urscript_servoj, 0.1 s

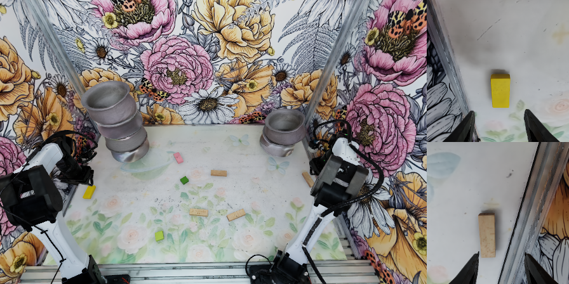R joints -37 124 102 -59 -6 -47, 376 -561 72, 19 -1 -98, 18 -98 5, 52. L joints 21 118 93 -63 -1 28, 373 447 71, 3 3 -100, -12 -99 -4, 57. Camera -121 -67 862, 66 -4 -75, -6 -100 0
servoj([-0.6406, 2.1624, 1.7864, -1.0321, -0.1059, -0.8191]) # right
rq_move(112) # right
servoj([0.3623, 2.0576, 1.6275, -1.1038, -0.0198, 0.4837]) # left
rq_move(98) # left

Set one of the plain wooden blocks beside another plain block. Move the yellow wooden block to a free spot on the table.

servoj([-0.6376, 2.1667, 1.7894, -1.0745, -0.1221, -0.8243]) # right
rq_move(115) # right
servoj([0.3636, 2.0582, 1.6379, -1.1513, -0.0013, 0.4869]) # left
rq_move(102) # left
